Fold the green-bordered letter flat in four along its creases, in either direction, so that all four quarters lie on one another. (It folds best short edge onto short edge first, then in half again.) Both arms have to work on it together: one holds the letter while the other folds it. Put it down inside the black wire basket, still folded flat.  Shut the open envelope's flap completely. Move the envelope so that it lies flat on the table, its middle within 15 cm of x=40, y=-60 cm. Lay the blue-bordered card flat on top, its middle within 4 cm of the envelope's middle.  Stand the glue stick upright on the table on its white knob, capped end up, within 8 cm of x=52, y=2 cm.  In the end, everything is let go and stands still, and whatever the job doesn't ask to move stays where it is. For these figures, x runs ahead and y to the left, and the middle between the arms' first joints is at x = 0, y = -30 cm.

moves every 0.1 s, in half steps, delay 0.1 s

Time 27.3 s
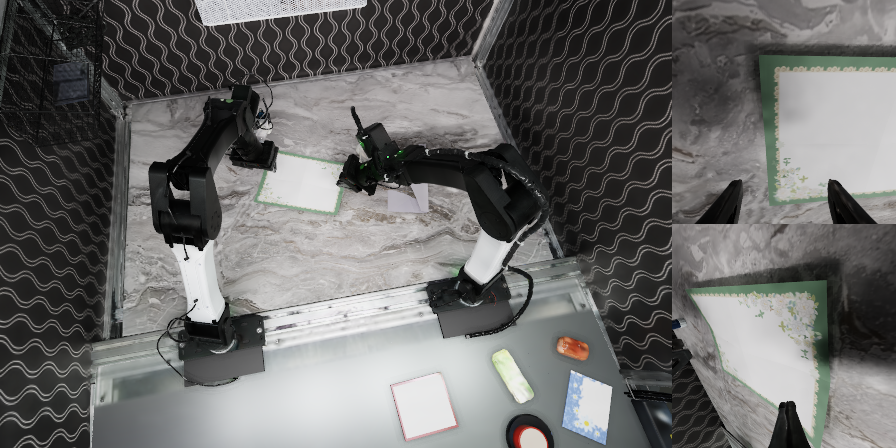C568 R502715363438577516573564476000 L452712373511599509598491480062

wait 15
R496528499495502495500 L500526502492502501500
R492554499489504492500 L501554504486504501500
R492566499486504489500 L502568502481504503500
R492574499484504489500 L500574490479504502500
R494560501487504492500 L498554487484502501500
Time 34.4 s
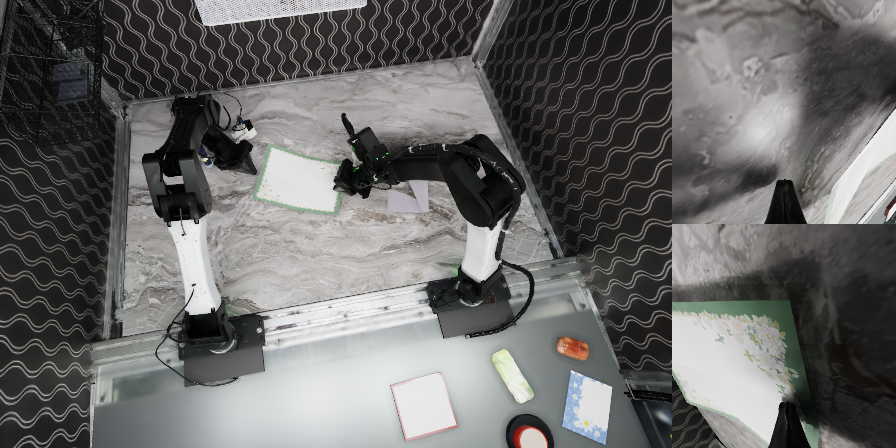C568 R500725364442580512576559471000 L443722375549586489584449483000

R513526486493500493500
R513526486493500493500 L498504498
R513526486493500493500 L498504498
R513526486493500493500 L498504498
R513526486493500493500 L498504500
R513526486493500493500 L498504500
R513526486493500493500 L498504500
R513526486493500493500 L498504500
R513526486493500493500
R513526486493500493500 L498504500
R513526486493500493500
R513526486493500493500
R513526486493500493500 L511514496
R513526486493500493500 L521526494
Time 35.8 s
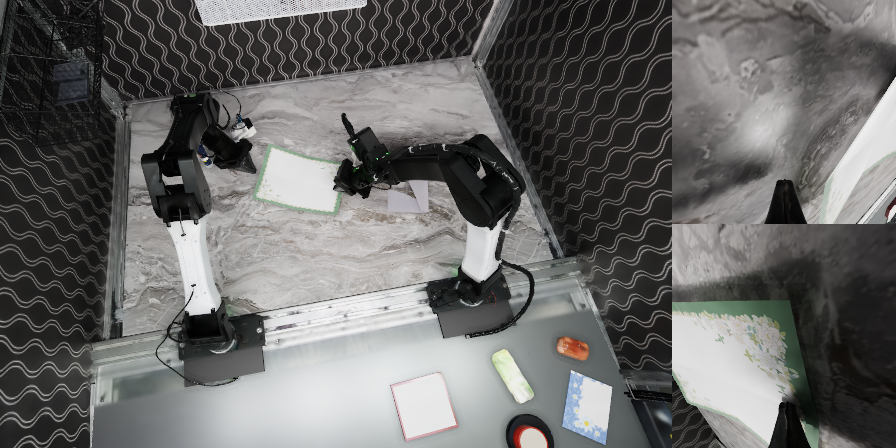C568 R500725364442580512576559471000 L443722375549586490584449482000

R513526486493500493500 L541522489
R513526486493500493500 L558506492
R513526486493500493500 L574466493
R513526486493500493500 L585436491
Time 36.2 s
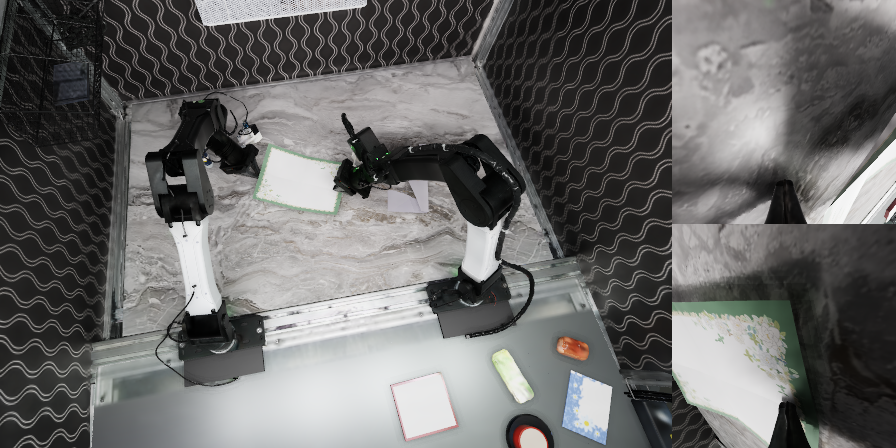C568 R500725364442580512576559471000 L450725373549586487584449482000

R513526486493500493500 L579410492
R513526486493500493500 L569394492
R513526486493500493500 L572400487500494500500
R513526486493500493500 L580408486498492500500
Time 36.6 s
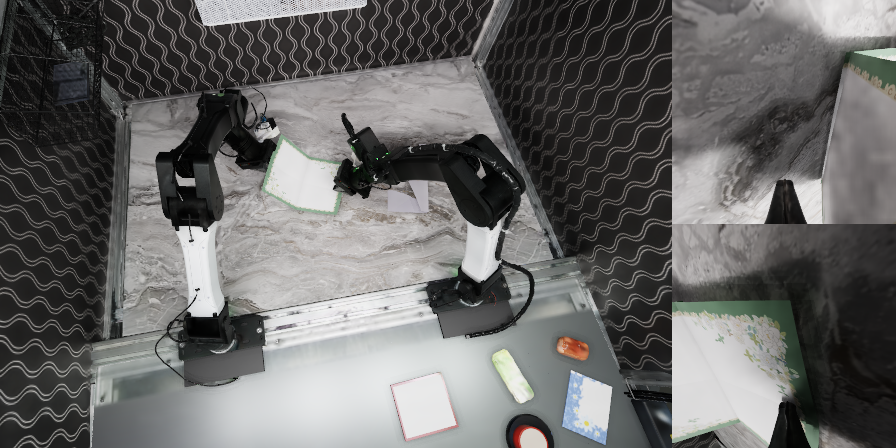C568 R500725364442580512576559471000 L462713372548587489585451480000

R513520486493500493500 L597430479498494500500
R513512486493500493500 L608446475498494498500
R521504484493500493500 L608470477498494498500
R530498483493500493500 L603492482500492498500
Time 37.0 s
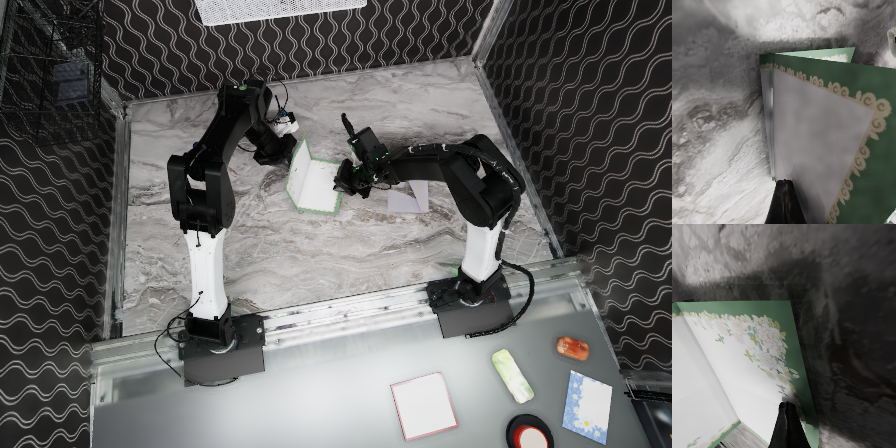C568 R500725364442580512576559471000 L478706367547587487585451479000

R557492476493500493500 L588518488503490505500
R581488468493500493500 L575532491506490513500
R600474464493500493500 L561538501510492522500
R598456467495498495500 L547542509515492527500
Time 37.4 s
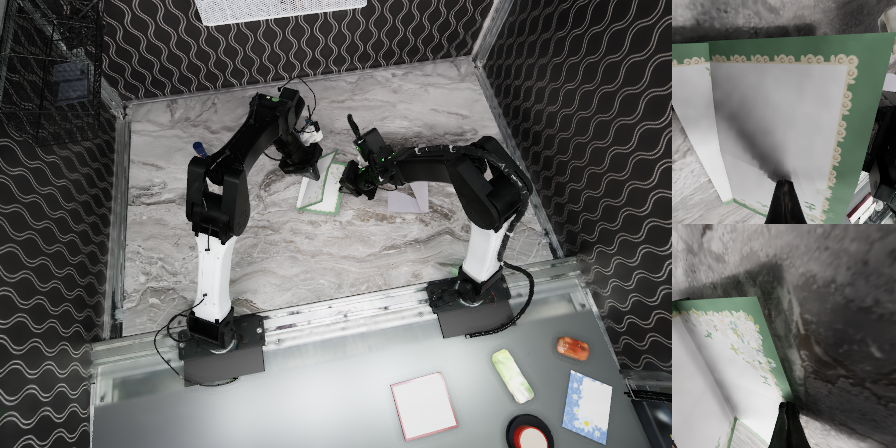C568 R508725362445583512577556469000 L492711363543589485587455480000

R570432472 L532554512515492531500
R547416474500492502500 L520568514512490533500
R527438473498492502500 L507572516509490530500
R517462477496494501500 L500582512507492530500
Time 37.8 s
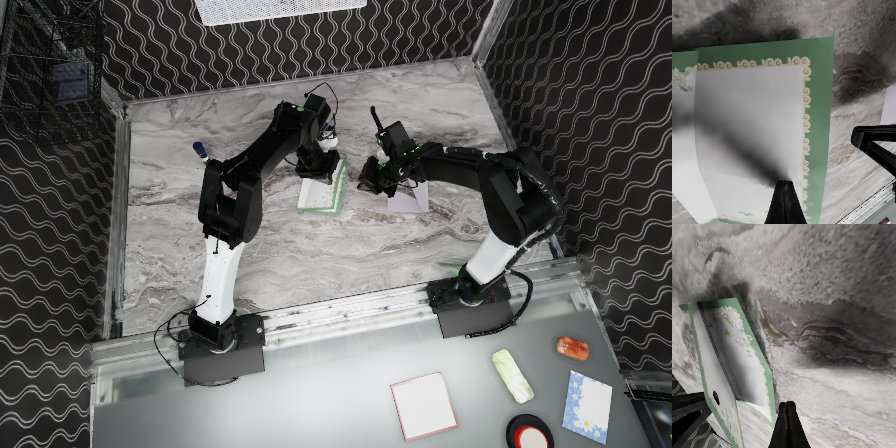C568 R517716360446583512577555469000 L498715362532594492592467478000

R507478485497494504500 L494578511504492523500
R504480489497496504500 L492570509503494517500
R503478494499496506500 L492550511502494511500
R503478494501496506500 L494538511502496509500
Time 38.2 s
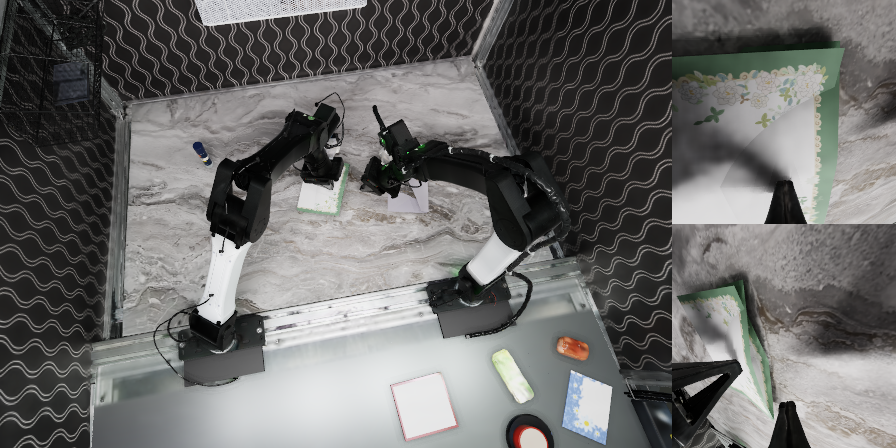C568 R518716359447584510578553468000 L498722363526596493594473479000

R500478498503496505500 L497532508501496506500
R496480499503498505500 L495530505501496506500
R498490500 L495530505499496506500
L495530503499496506500
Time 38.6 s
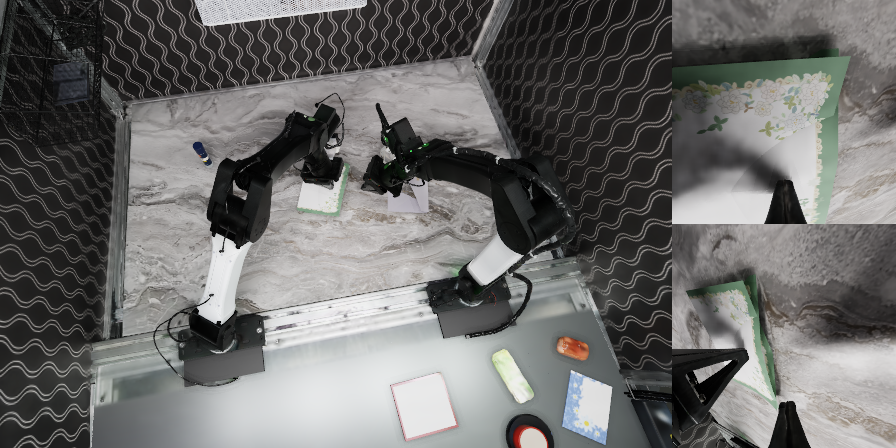C568 R518713358445583510578556470000 L498723363525597494594474479000

L495526503499498506500
L498516502
L498508500
L500508500
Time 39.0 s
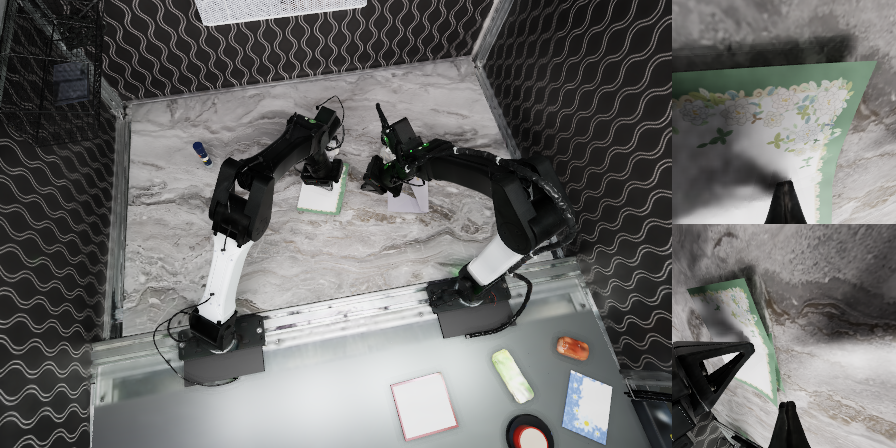C568 R518713358445583510577556470000 L497725363524597494595475480000

L500484500
L498460500
L482442466508518503540
L467424435514536503540
R489494514499488496500 L448422397524560504540
R478488529499474494500 L436422384532576504521
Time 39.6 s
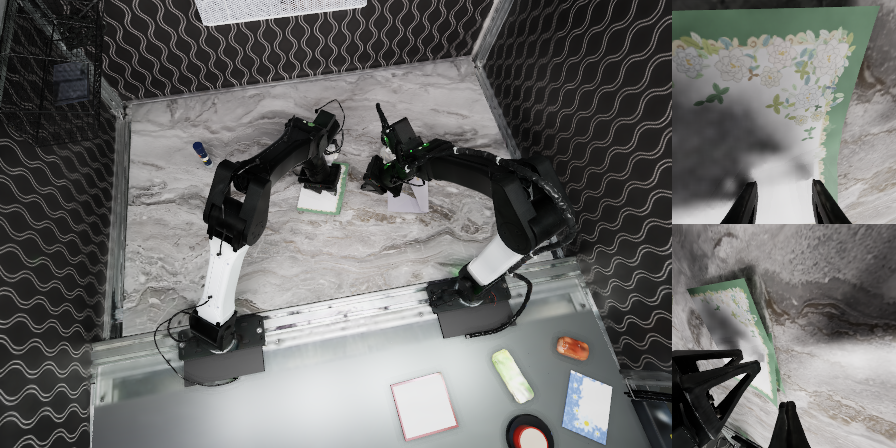C568 R518712359445583509578555470000 L492722353519598492593480469046

R462490550496454489500 L448428405540586501514
R458508549490438486500 L461438426543592498500
R459526543484426485500 L482452456543594500500
R464534532480420488500 L489464472540596503500
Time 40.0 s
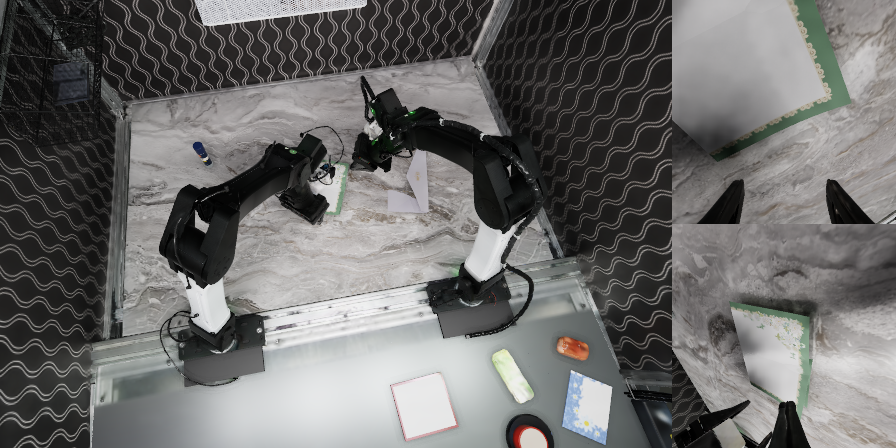C568 R508707374446584500584554492000 L483716336514599498573488433060

R473540515477426492500 L509468498540596505500
R479544502474432495500 L520468514537596507500
R493546482474446495500 L539466540537596509500
R496544475474458495500 L553466556537596511500
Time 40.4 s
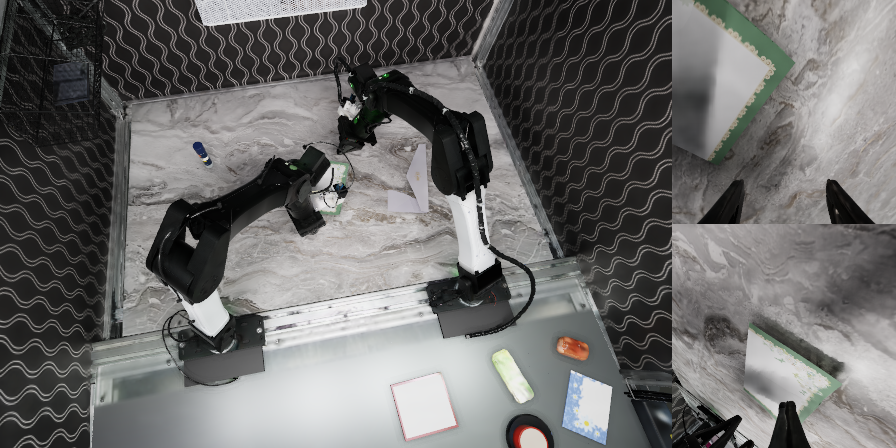C568 R501711385450585482583553518000 L484715334510599506536502407060

R507534463476472496500 L562464570533588510500
R511524461478484496500 L564470575529578509500
R513520462480490496500 L550474560523560508500
R510520469484494497500 L538474548519548506500
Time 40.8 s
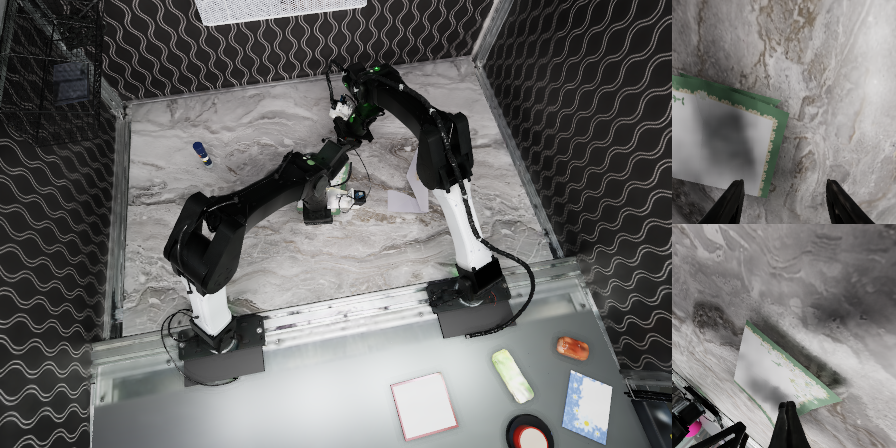C568 R501712383453584473581553525000 L493714343507599514499514401060

R506520477486498497500 L525472531514532501500
R504520478486498497500 L518472522511520498500
R504520480489500496500 L515472517509512496500
R505520485491500496500 L516472515507508495500
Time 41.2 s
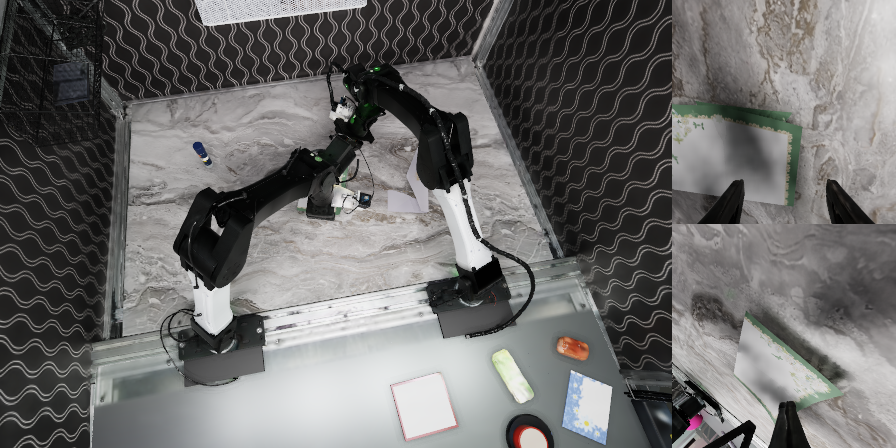C568 R501713381453583470581554524000 L494714345506599516487516402060

R502516490492500497500 L516472515507506495500
R501510492 L516472515507506493500
R501506496 L510478510505504495500
L506486503
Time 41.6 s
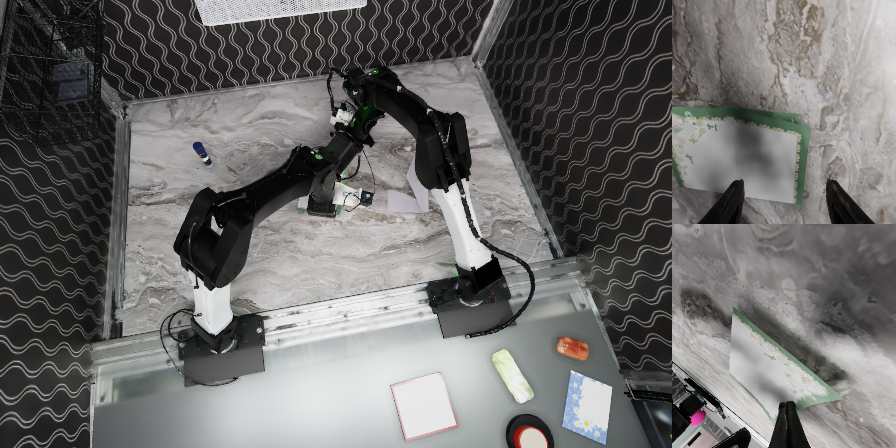C568 R502715380455583467581554522000 L495712347508598518485519403060

R498494502 L504488501
R498494502 L504488501
R498494502 L502490500
R498494502 L502490500
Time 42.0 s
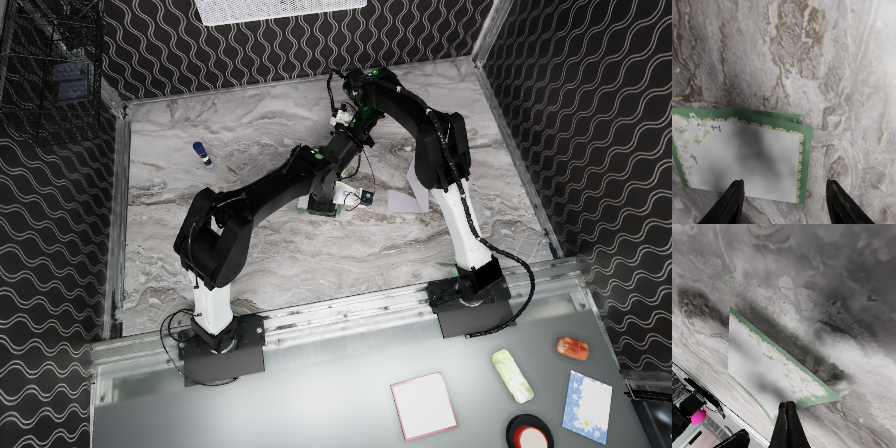C568 R502715380455583467581554522000 L496712347508598518484519403060

R498496502 L502492498
R500496502 L500494498
R499496504 L500494498
R500496502 L500494498
R498494502 L500494498
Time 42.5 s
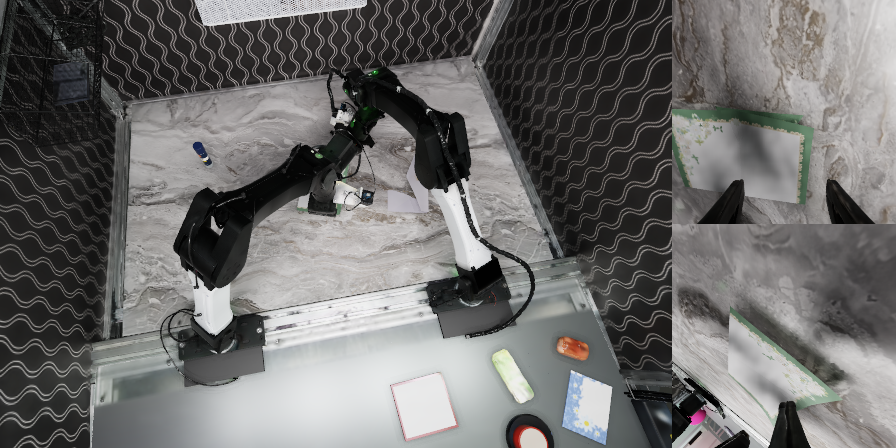C568 R502715380455583467581554522000 L496711347509598518484520403060

R500496502
R500496502
R500496502
R500496502
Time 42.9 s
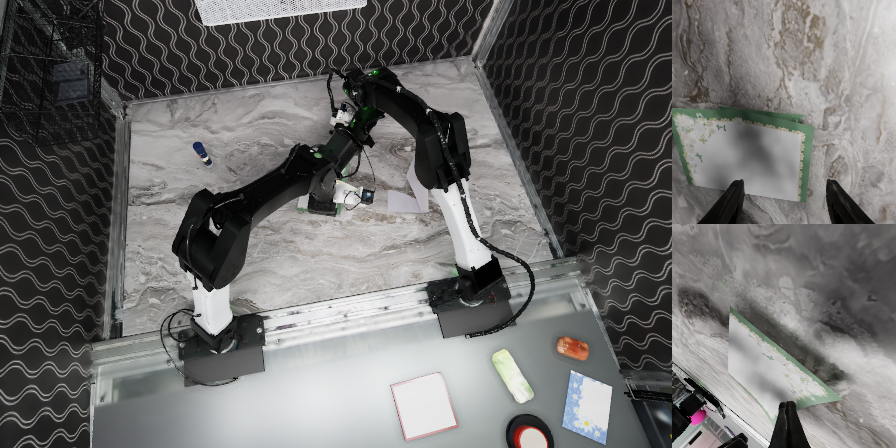C568 R502715380455583467581554522000 L496711347509598519485520403060

R500496502
R500496502
R500496500
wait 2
R496522491496500497500 L503530496493500505500
R489546480492500497500 L507560495488500510500
R491562480489500494500 L507576495483500513500
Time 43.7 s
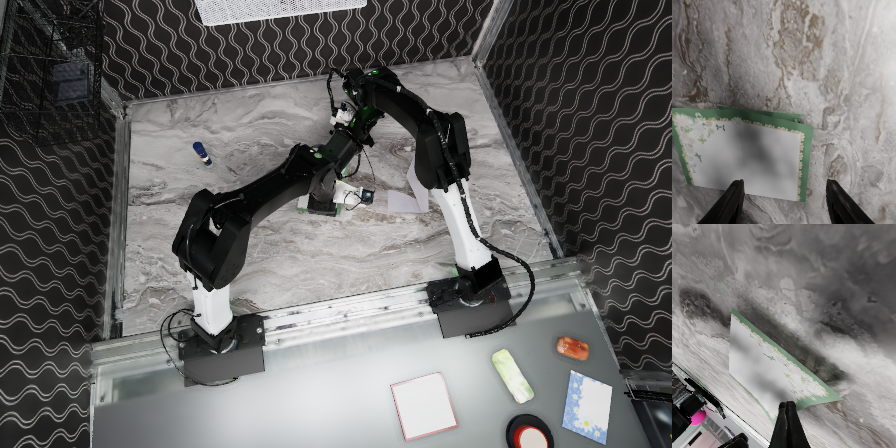C568 R502716380454583467582553522000 L496711347509598518484519403060

R495572483487500494500 L505586495481500515500
R494564491489500494500 L499574496485500514500
R497562493491500494500 L498554498488500508500
R499554496492500497500 L500542500493500507500
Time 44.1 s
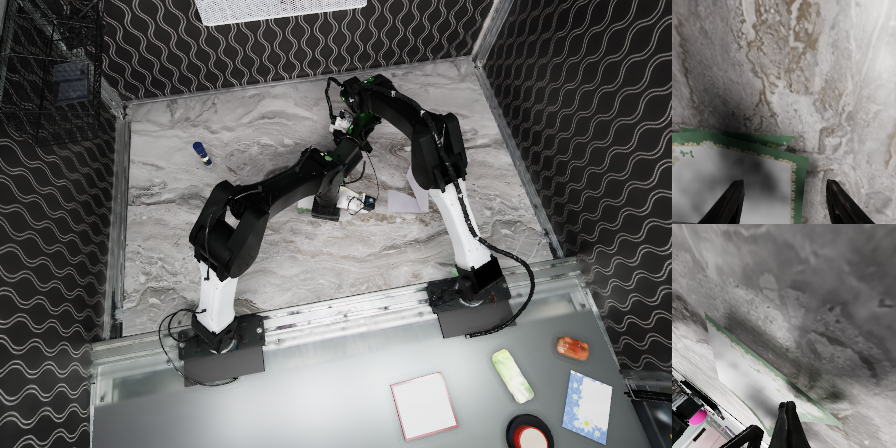C568 R502723378457582463583552519000 L497721346504599511483512402060

R496546499494500497500 L500542500493500507500
R496538499 L498540500493500507500
R498534498 L498536498493500507500
R499530496 L500530500495500505500
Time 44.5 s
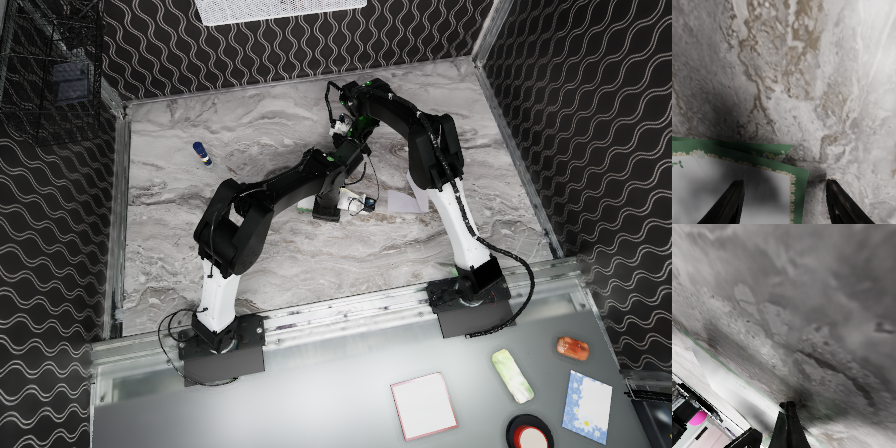C568 R501725378457582463583552519000 L497723346503599510483510402060

R499530496 L500526500495500503500
R499528496 L498526498495500503500
R499528496 L498526498495500505500
R499528496 L498524498495498503500
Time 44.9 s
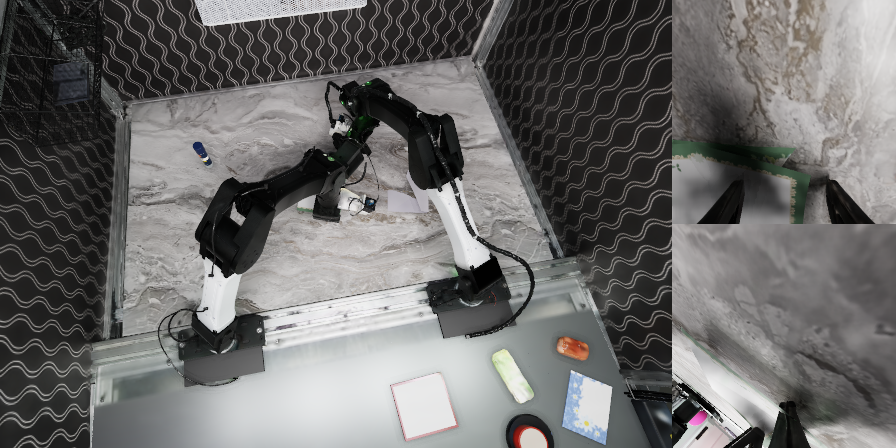C568 R501725378457582463583552519000 L497724346502600509483509402060

R501528494 L498516500
R501528496 L498508500
R503526494 L498508500
R503526494 L498508500
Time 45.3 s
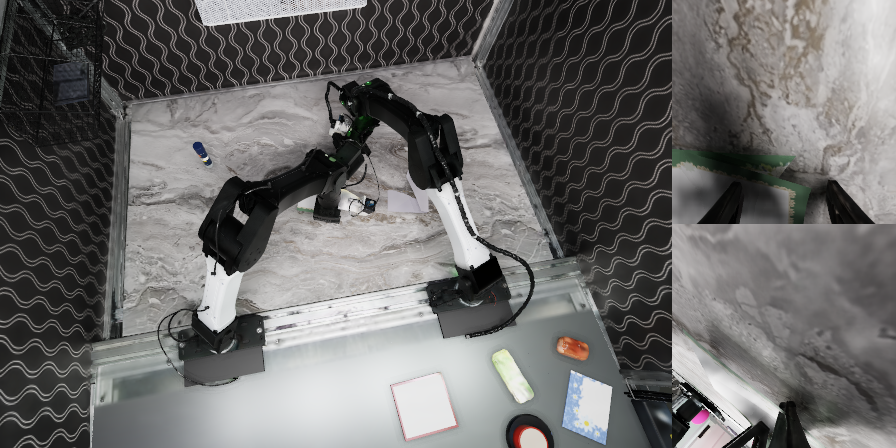C568 R501725378456582462583553518000 L497725346502600508483508402060

R503526494 L498508500
R503526494 L498508500
R503526494 L501506514
R503526494 L505506529
R503526494 L508506544
R503526494 L509504552
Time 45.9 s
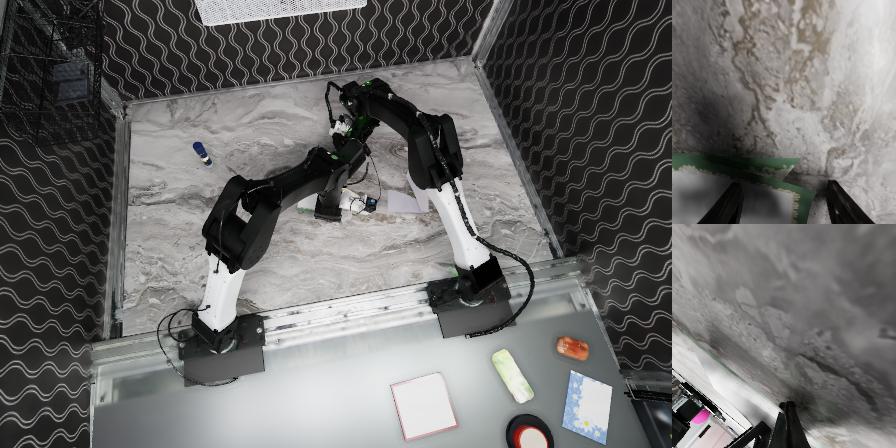C568 R501725378456582462583553518000 L498725348501600506484506402060

R503526496 L503504541
R503526494 L497504528
R503526494 L499490530508502499500
R503526494 L498476532510502500500
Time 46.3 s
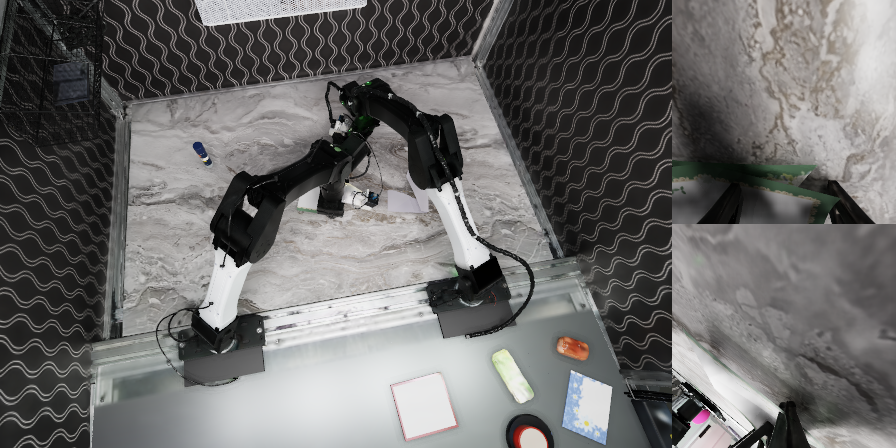C568 R501725378456581462583553518000 L499725350501600503484503401060

R503526494 L499458536510502500500
R503526494 L499440540513502498500
R503526494 L501426549513502498500
R503526494 L502418557515502497500
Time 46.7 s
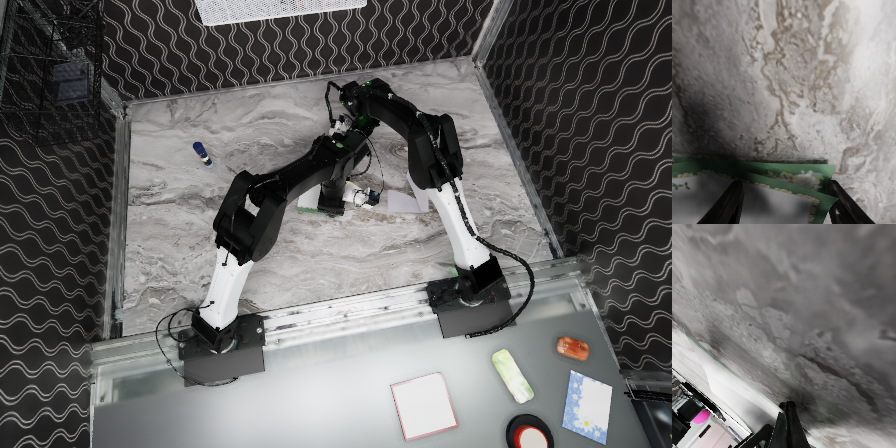C568 R501725379456581462583553518000 L499722350499600501483501401060

R503526494 L494428519521502494460
R505526493497498493500 L486444479530500493460
R506526491497498493500 L482458464548500491460
R506526489497498493500 L492448468566500486480
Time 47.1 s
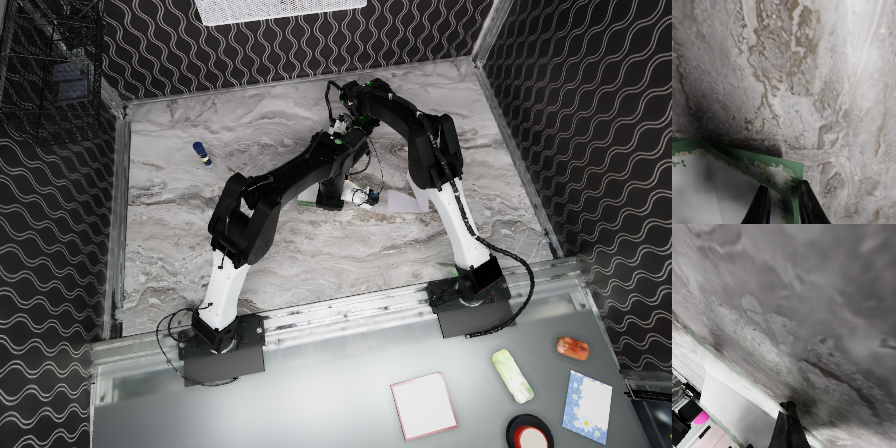C568 R500725379455581463582554518000 L496719345498600504483504401010

R506526489497498493500 L503460464570500482491
R506526489497498493500 L506480467572500483500
R508526489497498493500 L509500496566496482500
R508526489497498493500 L510508522560494483500
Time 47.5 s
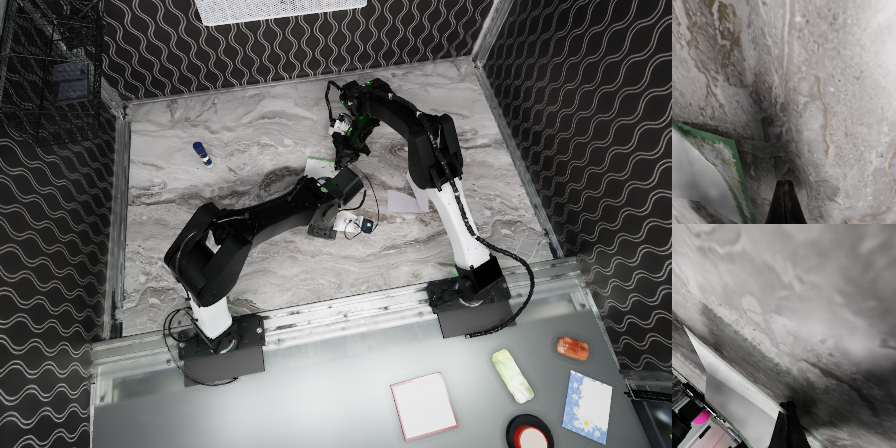C568 R500725379455581463582554518000 L494721332502596528479528406000

R506526489497498493500 L516498546548492482500
R506526489497498493500 L518488548537494485500
R508526489497498493500 L517474542529496487500
R506526489497498493500 L509476528520496491500
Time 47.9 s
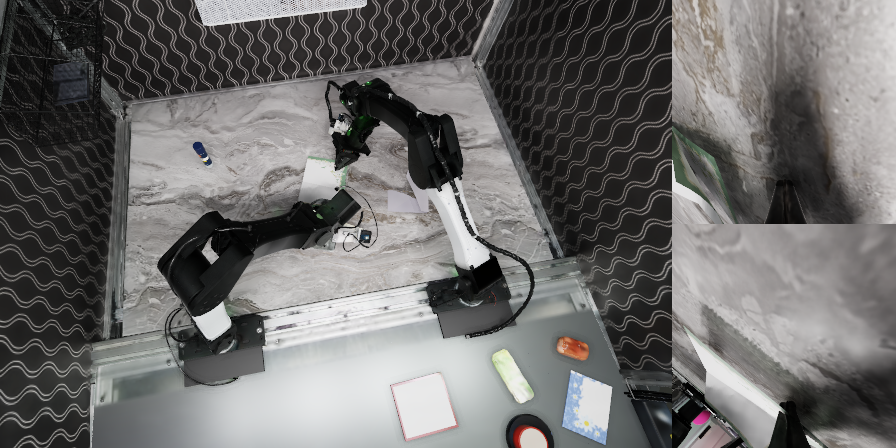C568 R500725379455581463582554518000 L496724336507590542483543411000

R506526489498498491500 L499482516513498496500
R508526489497498493500 L494484511511498498500
R508526489497498493500 L492486509510498500500
R508526489497498493500 L492486509508498499500
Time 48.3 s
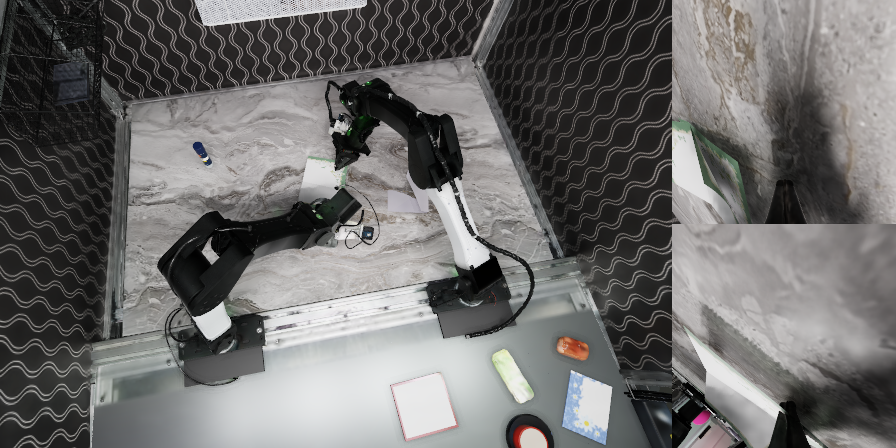C568 R500725379455581463582554518000 L496724337508589544484545412000

R506526489497498493500 L494484509508498499500
R506526489497498493500 L499482508507498497500
R508526489497498493500 L501482506507500497500
R506526489497498493500 L501486504
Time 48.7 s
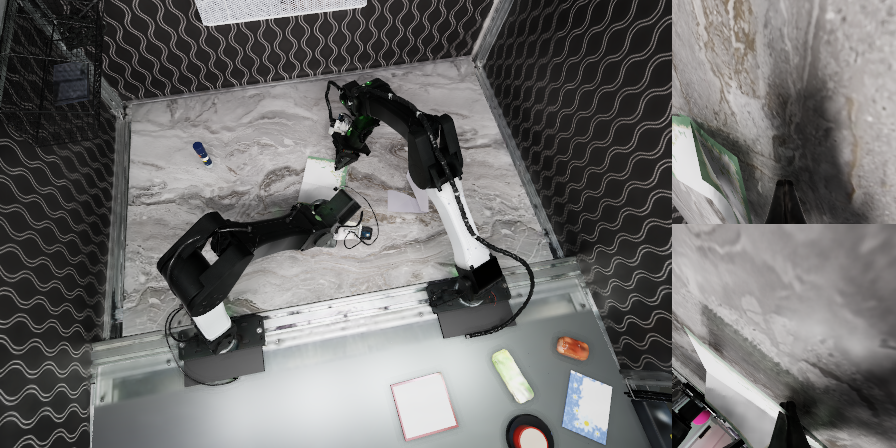C568 R500725379455581463582554518000 L495723337507588547484547413000

R506526489497498493500 L502492502
R506526489497498493500
R508526489497498493500
R506526489497498493500
